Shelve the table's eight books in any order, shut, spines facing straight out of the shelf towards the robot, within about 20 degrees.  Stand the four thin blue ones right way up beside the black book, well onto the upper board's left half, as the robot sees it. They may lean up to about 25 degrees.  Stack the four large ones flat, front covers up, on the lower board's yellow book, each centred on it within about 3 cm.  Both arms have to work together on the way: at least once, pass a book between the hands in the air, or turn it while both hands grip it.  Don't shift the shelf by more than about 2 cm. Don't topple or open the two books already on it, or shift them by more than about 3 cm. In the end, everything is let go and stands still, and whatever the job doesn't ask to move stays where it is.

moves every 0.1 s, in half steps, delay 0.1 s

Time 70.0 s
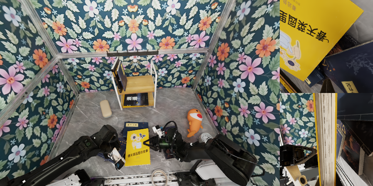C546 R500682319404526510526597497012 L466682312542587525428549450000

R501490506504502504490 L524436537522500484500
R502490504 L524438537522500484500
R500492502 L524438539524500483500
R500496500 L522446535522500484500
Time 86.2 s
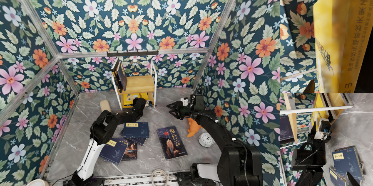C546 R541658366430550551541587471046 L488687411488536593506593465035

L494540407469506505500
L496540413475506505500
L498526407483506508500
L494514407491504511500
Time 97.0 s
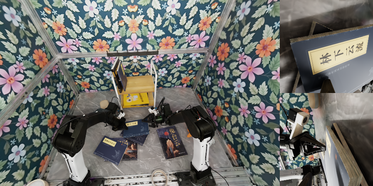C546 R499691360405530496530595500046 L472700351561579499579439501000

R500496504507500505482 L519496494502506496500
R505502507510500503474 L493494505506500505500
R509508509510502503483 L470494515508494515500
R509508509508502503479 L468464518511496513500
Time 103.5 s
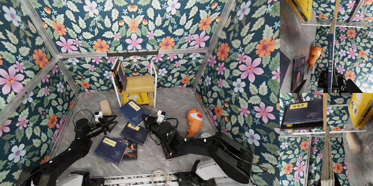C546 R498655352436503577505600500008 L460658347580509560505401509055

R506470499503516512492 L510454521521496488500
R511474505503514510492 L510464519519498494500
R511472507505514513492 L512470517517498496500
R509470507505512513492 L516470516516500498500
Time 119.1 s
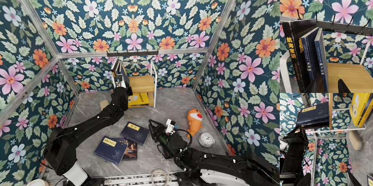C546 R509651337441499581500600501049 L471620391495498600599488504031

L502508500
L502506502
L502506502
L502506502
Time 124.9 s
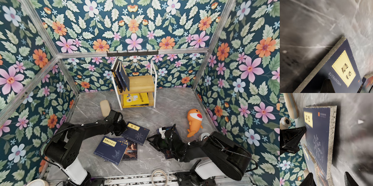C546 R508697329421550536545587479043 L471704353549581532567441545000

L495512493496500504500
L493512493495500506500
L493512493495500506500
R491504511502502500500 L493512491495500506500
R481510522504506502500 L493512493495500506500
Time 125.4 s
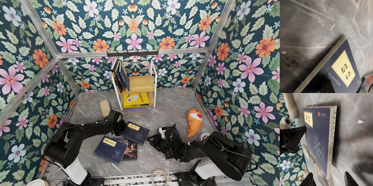C546 R508698329421550536545587479043 L472704353550581532567441545000

R473514525502506502500 L493512491495500506500
R473508527502508502500 L493512493495500506500
R469498527502508502500 L493512493495500506500
R471500523500506500500 L493512493495500506500
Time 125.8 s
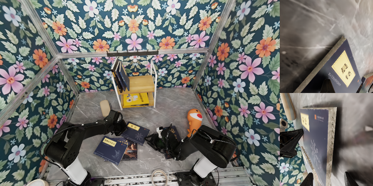C546 R503701332422550537545586478043 L472704353550581532567441545000

R471504521 L493512491495500506500
R474508517498504498500 L493512491495500506500
R485506508 L493512491495500506500
R494498503 L493512493495500506500
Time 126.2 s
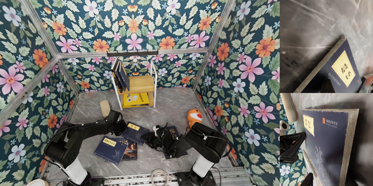C546 R498701335422550537545587478043 L472704353550581532567441545000

R504480498503500510500 L493512491495500506500
R507460495509498523500 L493512491495500506500
R508446499514498532500 L493512491495500506500
R508438503518498534500 L493512491495500506500
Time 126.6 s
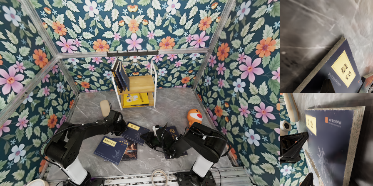C546 R497699335420547538542588479043 L472704354550581532567441545000

R505438507518498534500 L493512491495500506500
R504440504518500532500 L493514489495500506500
R489450509517500524500 L512498487496506496500
R474458517514500518500 L530484485499512488500
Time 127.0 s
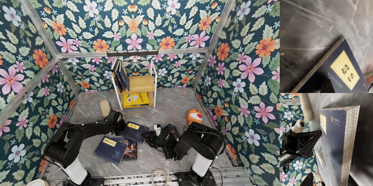C546 R498694336415534541530594484043 L472703354550580533567440545000

R466468514511498513500 L534484482498514486500
R461474508509494511500 L535484480496514485500
R476482501507494509500 L525498475491512489500
R492488501506498505500 L516512470489510495500
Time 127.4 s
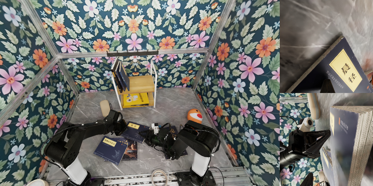C546 R493691337413529540526596487043 L473703353552579531566439544000

R502496498504500504485 L513512471488508497500
R506500497504500504485 L513510471488508497500
R508504497504500504476 L491500491496500504500
R510504499504500504484 L471488511503490510500
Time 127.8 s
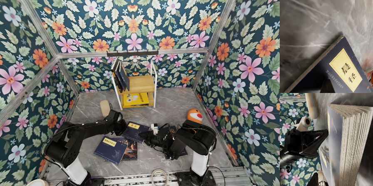C546 R493693337413530540526596487025 L473703353553579531566438544000

R510498499506502505491 L466486514505488511500
R510496503506502505486 L472456515505492509500
R512500501504502502487 L476426517507496505500
R514502502504502502493 L486426517508500503500
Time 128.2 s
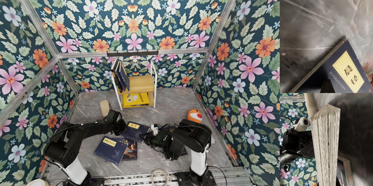C546 R493694337413529540526596487008 L470703354550581531566441547000

R514504498500500498493 L492400521512504499500
R515506496496500496493 L490384521515506496500
R515506496494502495493 L492392519515506496500
R515482494498500498493 L496402516515506496500
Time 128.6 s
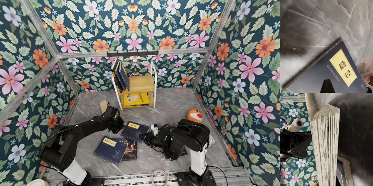C546 R493695337413528540525596488008 L467696355548582531566443549000

R513466493502500500493 L503420510511508495500
R513454493504500504493 L503428508511508495500
R511454495504500504493 L503426512513508493500
R511466493502500504493 L505426513515506494500
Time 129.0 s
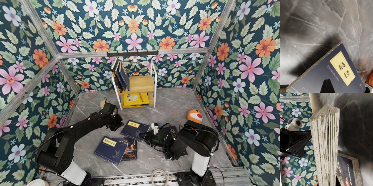C546 R493689337412526540524596489008 L465691355547583530567444549000

R511474493 L506426515517506492500
R509478493502498502493 L508428515517506492500
R509480493 L508428517517506492500
R509480495 L510430517519508492500
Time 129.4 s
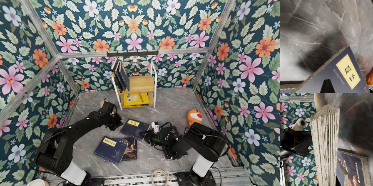C546 R494686337412525541523597490008 L464689355547583529567445550000

R509484495 L509428513515508494500
R507486495 L505428509513506495500
R507488495 L505428509511506495500
R506488497 L507434509513506495500
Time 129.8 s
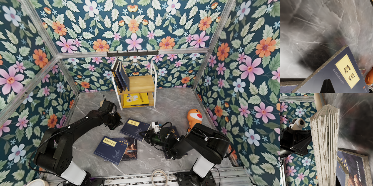C546 R494685336412526541523597489008 L464687355547584528567446550000

R506486497 L507440509515506496500
R504486496 L509442509515506494500
R506494497 L509442511517506494500
R504500498 L511442513517506494500
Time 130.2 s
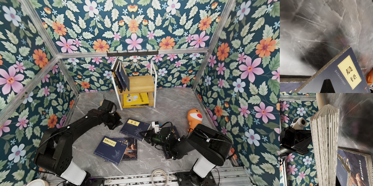C546 R494683336412524540522597490008 L463687355546585526568447551000

L511446513517504494500
L507464509511504495500
L504488502
hold
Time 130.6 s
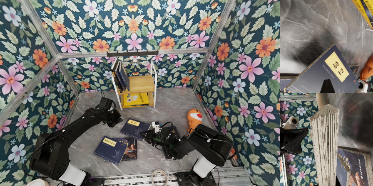C546 R494683336412524540522597490008 L465679356549581532567442545000

L500504500
L500504502
L500506502
L500504502
L500504502
L500504502
L500506502
L500506500
L500506500
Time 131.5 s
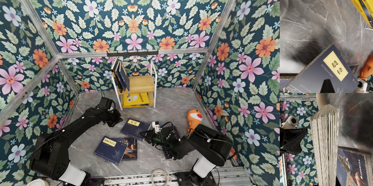C546 R494683336412524540522597491008 L465679356549581532567441545000

L500504500
hold
hold
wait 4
L501482492508494487514
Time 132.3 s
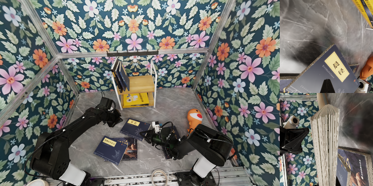C546 R494683336412524540522597491008 L465679356549581531567442545000

L502464486515488472509
L500444480524486463512
L500422482531486459500
L505412491537488458511
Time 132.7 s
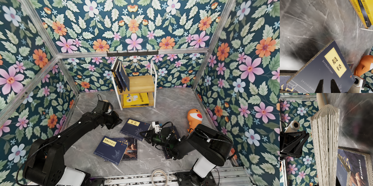C546 R494683336412524540522597491008 L464677353555575538559434546012

L505416493539488458507
L503428490537490458511
L503430490539490458508
R488474513504508504493 L503430492539490460512
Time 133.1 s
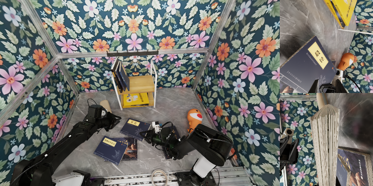C546 R494683336412524540522597491008 L463667351564557552543418538026

R477448524507514509493 L503430492539492462508
R472436531507516511493 L502436496534492468500
R472412537510518515493 L501438494536492468508
R479402540510522517493 L497440492538490468508
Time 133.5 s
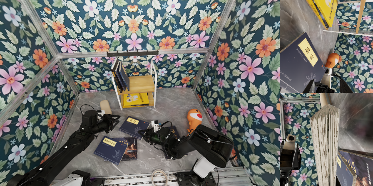C546 R492679338413521544520598493008 L463662349568539562527408528037

R488420533506520515493 L497446492533490472500
R490418531504520515493 L499444490536490470507
R493418529504520515493 L499444488538490470507
R493418525504520515493 L498452486535490472500
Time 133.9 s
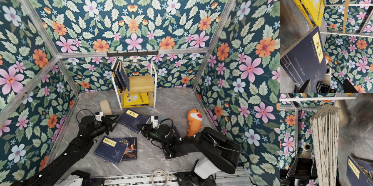C546 R490668342415512552512599497008 L462659347569524568515403520048

R500416522506518517493 L501446492535490474506
R506426519504516515493 L502440500535492478506
R508436517502514514493 L502442502533492480500
R506440515502512514493 L500454504528492483500
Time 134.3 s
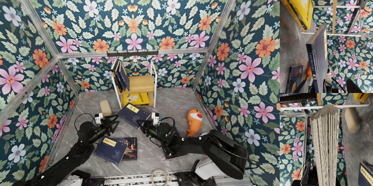C546 R490658344419505558506600500008 L463656346568510572505401510055

R503444512503510512493 L500464500522494486500
R501454510503506510493 L502474502517494490500
R499458506503504508493 L504480502515496492500
R498464504501504508493 L506490503511498495500
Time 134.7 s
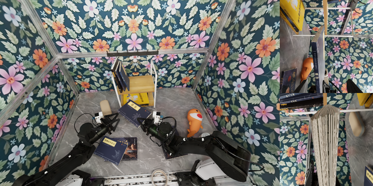C546 R491655346421502561503600501008 L464653348568504574501400504055

R498464504501504508493 L506494503510498497500
R498464504501502508493 L506494503510498497500
R496464504501502506493 L504490500510498497500
R496468502501502506493 L502484498513498495500
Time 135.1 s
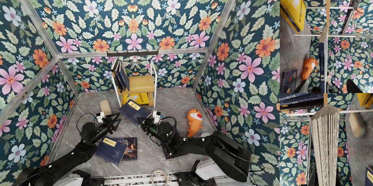C546 R492655346421502562503600501008 L465655349568504573501400505055

R498482500 L498478496513498495500
R500500500 L498480496513498495500
R500510502 L498482496512498497500
R500508502 L498482496510498497500
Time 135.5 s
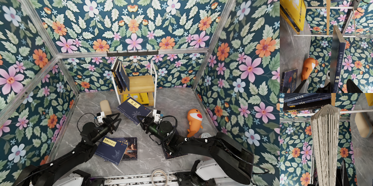C546 R491650346422498562499600502008 L465655349568503573501400504055

R500504500 L498486496508498497500
L498490496506498499500
L498492498
L498494498
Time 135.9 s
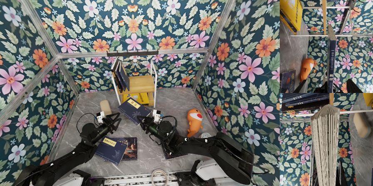C546 R491651346422499563500600501008 L465654349568501573500400501055

L498494498
L500496498
hold
hold
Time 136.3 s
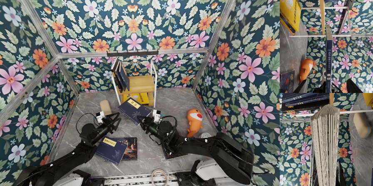C546 R491651346422499563500600501008 L465653349568499574499400500055

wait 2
L514484518504500498500
L526464537510498497500
L537464550510498497500
L540462557510498497500
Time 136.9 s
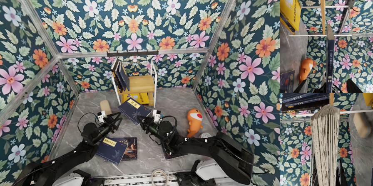C546 R491651346422499563500600501008 L467653350568500573499400500055

L537478550506498499500
L537496546502498500500
L524500533502498500480
L514496522502498500480
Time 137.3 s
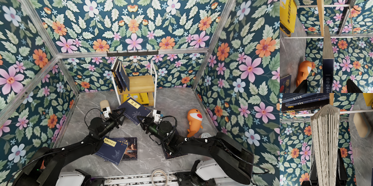C546 R491651346422499563500600501008 L474652356568499573499400500055

L504486515506498499471
L503482512506500499482
L505482511506500499472
L505484511504500498481
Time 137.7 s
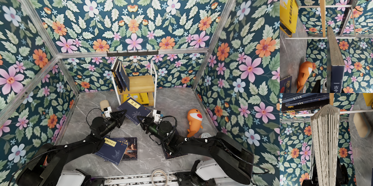C546 R491651346422499563500600501008 L475653358568500573500400500013

L503490512502500500493
L505490511502500498493
R500506498500498498515 L503490508502500498493
R500516496496498496515 L502492504
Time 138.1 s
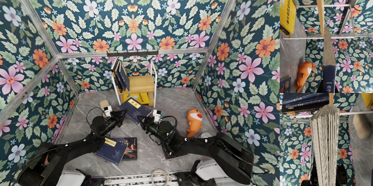C546 R492651347423499564500600502008 L475653359568499573500400499008

R503532492495496491530 L500492502
R507550489489496487519 L500494500
R525566475486496482520 L502500500500500500493
R542580463482498480511 L502504500
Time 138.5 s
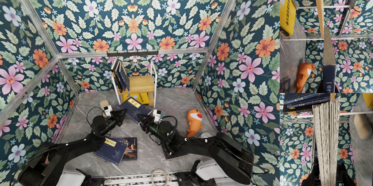C546 R492651346423499563500600502041 L475652359568499574500400499008

R558574450484498480505 L502504500
R560562450486498482500
R547554461486498484500
R531536473489498489500
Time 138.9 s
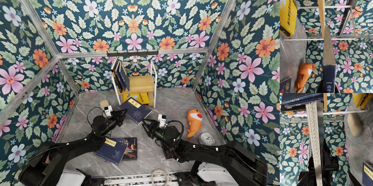C546 R500654340423502563502600500049 L475653360568500574500400500008

R520528484491498491500
R515524488493498493500
R513524489495498493500
R513528489493498491500
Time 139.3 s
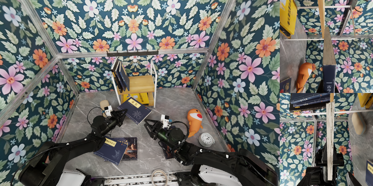C546 R503650337422497563499600503049 L475653360568500574500400500008

R511530491493498491500
R511530491493498491500
R509534493493500491500
R509534495491500491500
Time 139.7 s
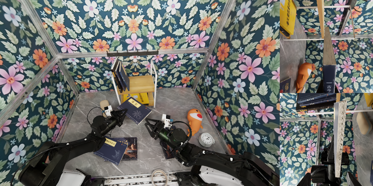C546 R504647336422493563496600505049 L475653360568499574500400499008

R509534495491500491500
R507536495491498491500
R506542497489498489500
R504548498489500487500
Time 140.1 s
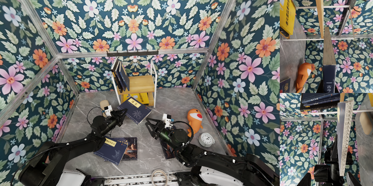C546 R504645335423491563494600507049 L475652360568499574499400499008

R504548498489500487500
R504550498489500487500
R504550498489500487500
R504544500489500489500
R502528500493500491500
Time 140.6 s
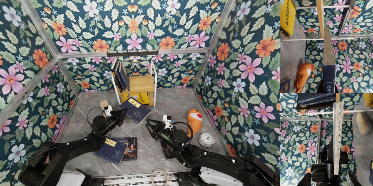C546 R505648335422495563497600505049 L475652360568499574499400499008

R500514500496498496500
R500506500
hold
hold
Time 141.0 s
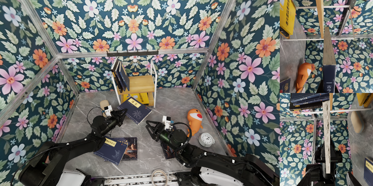C546 R505651335422499562500600502049 L475652360568499574499400499008

hold
hold
L500500504499496510493
L499500508498490522493
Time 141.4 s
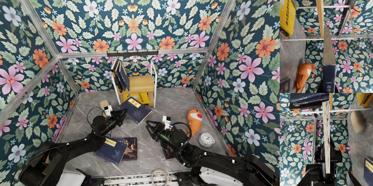C546 R505651335421499562500600502049 L475653360568499574499400499008

L497498510499486530493
L494484513500482534493
L496456518508480539493
L498440518513478544493
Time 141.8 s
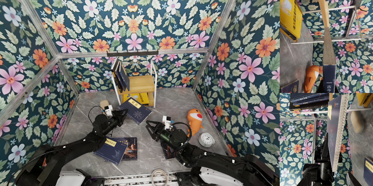C546 R505651335421499562500600502049 L476653360563508577513401499008

L498434518515476548493
L496436516514474550493
L494448517512472552493
L492456517512472552493
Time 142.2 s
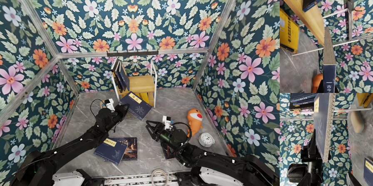C546 R505651335421499562500600502049 L479643363555512583533406492008

L490458517512472554493
L490458519512472554493
L492460521512470554493
L492464521512470556493
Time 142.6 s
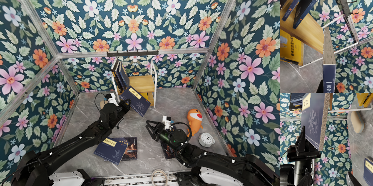C546 R505651335421499562500600502049 L481635365544514589551415489008

L492468517510470555493
L490464517510470555493
L490462515512470554493
L488462515512470554493
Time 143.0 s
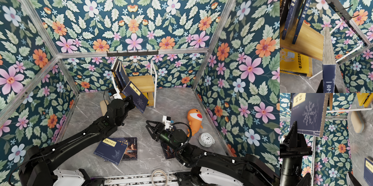C546 R505651335421498562500600502049 L483628368528516595573432489008

L488464515512472554493
L490462515512472554493
L492456515516470550493
L494450513519470546493
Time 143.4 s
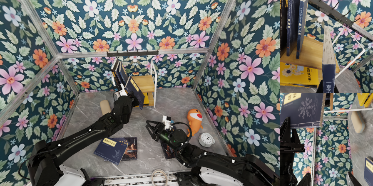C546 R505651335421498562500600502049 L484624370516513598586449493008

L497452512519472546493
L497450512519472544493
L496456514516476540493
L500462518514478538493
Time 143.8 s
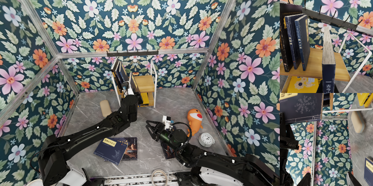C546 R505651335421498562500600502049 L487619372501505600596473500008

L492474537511486527493
L486482555508492521493
L478488572505498513493
L474490588503502506493
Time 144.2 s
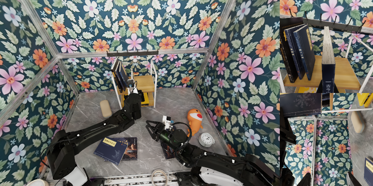C546 R505651335421498562500600502049 L487618378494500600599487506008

L487490565504504502493
L493492564502508500493
L494494568502508500493
L494490570502508500493
